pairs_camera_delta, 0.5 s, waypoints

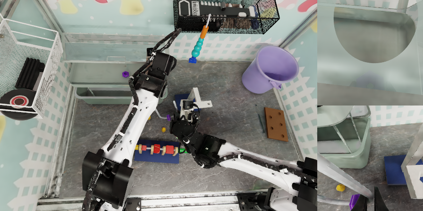R 79 34 680, -23 -58 78, 97 -4 25, 9. L -30 -118 658, -12 -31 94, 99 -9 10, 41. Camera 750, 7 -40 -91

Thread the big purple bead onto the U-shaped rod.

R: position x=+0 y=+1 z=+0 rotation rx=+0.0 ry=-0.4 rz=+0.1 grip=-9 | L: position x=+5 y=+18 z=-59 rotation rx=-0.5 ry=-0.2 rz=+0.3 grip=-41
